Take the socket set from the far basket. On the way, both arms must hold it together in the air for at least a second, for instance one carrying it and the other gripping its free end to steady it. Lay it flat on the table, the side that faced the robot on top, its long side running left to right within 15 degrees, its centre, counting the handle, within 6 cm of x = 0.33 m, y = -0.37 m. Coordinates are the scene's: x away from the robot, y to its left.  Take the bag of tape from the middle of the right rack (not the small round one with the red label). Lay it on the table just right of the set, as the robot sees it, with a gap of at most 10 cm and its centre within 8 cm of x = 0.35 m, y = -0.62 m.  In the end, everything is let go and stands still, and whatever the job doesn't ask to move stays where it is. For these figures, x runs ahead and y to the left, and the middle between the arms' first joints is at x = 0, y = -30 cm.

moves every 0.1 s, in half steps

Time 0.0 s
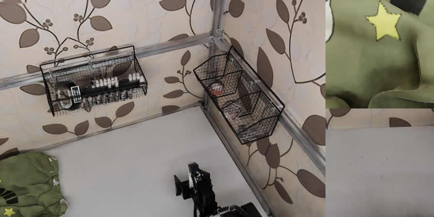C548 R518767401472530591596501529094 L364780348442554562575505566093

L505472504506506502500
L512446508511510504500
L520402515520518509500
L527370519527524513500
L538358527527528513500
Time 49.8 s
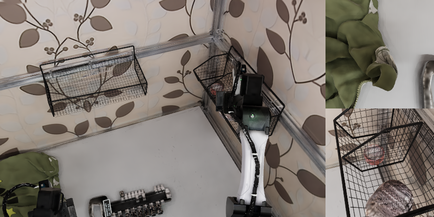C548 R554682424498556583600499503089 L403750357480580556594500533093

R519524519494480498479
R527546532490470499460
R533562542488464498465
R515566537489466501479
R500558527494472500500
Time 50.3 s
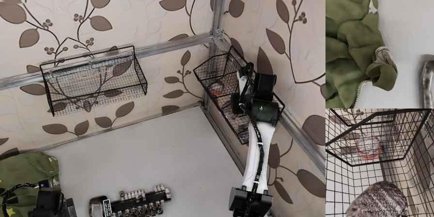C548 R560693430487562577599500516039 L403750357480580556594500533093

R487550519498480499500
R487542521503488499500
R493528516507492498500
R493508508514494496500
R493490502516496497500
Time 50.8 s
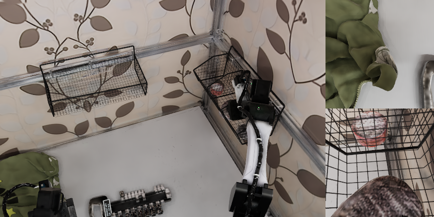C548 R560706434482566573598502522039 L403750357480580556594500533093

R495496496514498496500
R494504498509498499500
R497512497507498498500
R497516497
R495520496
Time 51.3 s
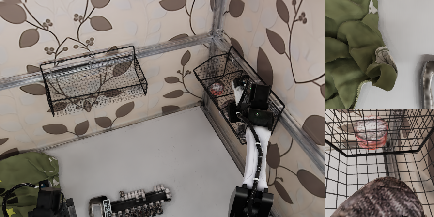C548 R559707434483561577598499522039 L403750357480580556594500533093

R495520496
R496520494
R499520497493494502500
R500520500493492502500
R502520507493486502500
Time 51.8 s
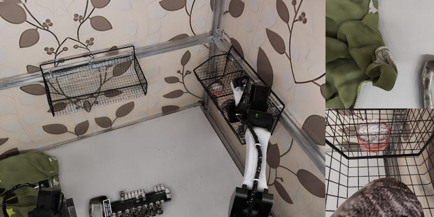C548 R559706435482559578597498524039 L403750357480580556594500533093

R506520515491482501500
R509522518491480501500
R510522516491480501500
R509524511491480501500
R509524511489478501500
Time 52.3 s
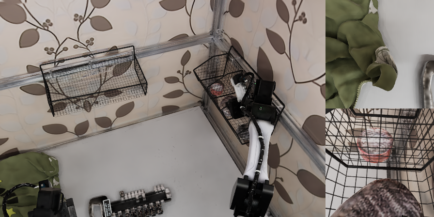C548 R560706440473559576594497535039 L403750357480580556594500533093

R510524509489480503500
R508524507489484503500
R503524497489488503500
R503524490489494503500
R501518490491496503500
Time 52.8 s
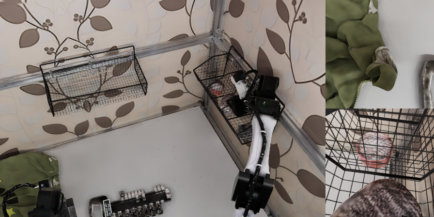C548 R561706442468559574591497542039 L403750357480580556594500533093

R502514492490498505500
R501506496492498506500
R500498500492498506500
R500490500494498504500
R499482497498498506500
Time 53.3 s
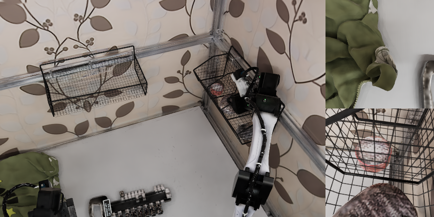C548 R561704443467559573590497543039 L403750357480580556594500533093

R502468488501498509505
R504456482507498511505
R507444477510502514509
R512440470512506514507
R510430457509520511520
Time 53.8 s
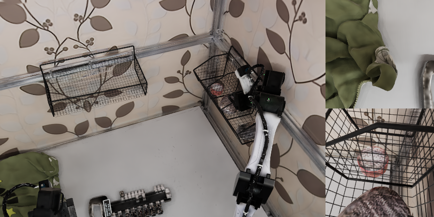C548 R562698442466555576591500541053 L403750357480580556594500533093

R506414443508530507517
R506412430504546501527
R511420426497556497519
R511442434492556498520
R517458442488554498510
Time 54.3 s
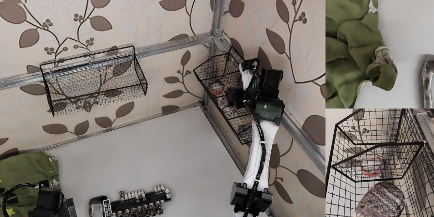C548 R561683432485553583598498519091 L403750357480580556594500533093

R524484457487540500505
R524496470491528501500
R521520488489518503500
R515522492491512503500
R511506491496508501500
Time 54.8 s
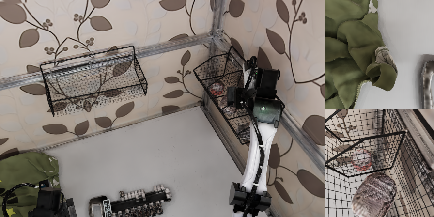C548 R563682429495557582600499506093 L403750357480580556594500533093

R509500492498506499500
R505494491
R504492493
R502490492
R500490494
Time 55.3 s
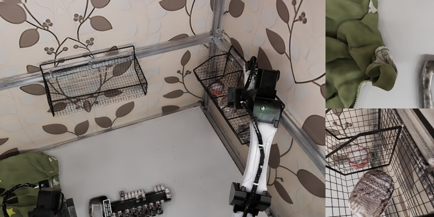C548 R564683429497558581600499504093 L403750357480580556594500533093

R500490494
R500490494
R499492496
R499494497
hold
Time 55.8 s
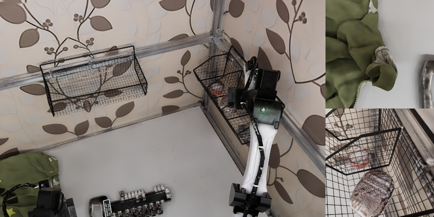C548 R564682428498557582600498504093 L403750357480580556594500533093

R501502504
R501504504
R501504504
R501506504
R499506504
R501506504
R501506504
R501506504
R499506504
R496518518497494501500
R492530531497490501500
R487546553499482502500
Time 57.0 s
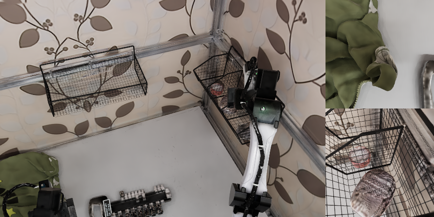C548 R563684429496558581600499506093 L403750357480580556594500533093

R482554570502476501500
R481550572503476499500
R481544572504476499500
R480548561499482497500
R479556550494486498500
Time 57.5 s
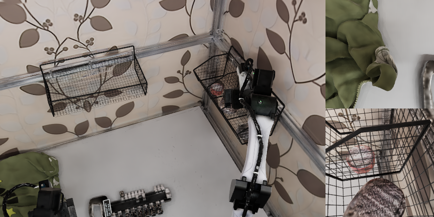C548 R562694439488560579599500515093 L403750357480580556594500533093

R481556538490490497500
R485554533489492496500
R491550529489494496500
R493550523489496496500
R495542515491498495500
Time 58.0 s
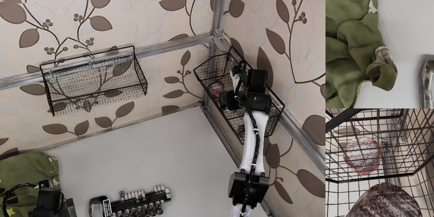C548 R559704444485566573598501520093 L403750357480580556594500533093

R499538508491500495500
R499542510489500494500
R499540510491500495500
R499540510491500495500
R498544512490498497500
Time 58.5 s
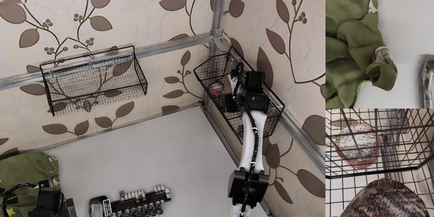C548 R559709444486570570598501519093 L403750357480580556594500533093

R497530510493498496500
R499524510
R499520510497500497495
R498518508496500499495
R498518508496500499492
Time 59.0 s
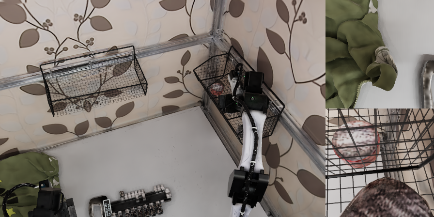C548 R559711445486571569598500519089 L403750357480580556594500533093

R498518508496498499492
R498518508496498499492
R498518506496500499492
R499516504496500501492
R499516502496500501492
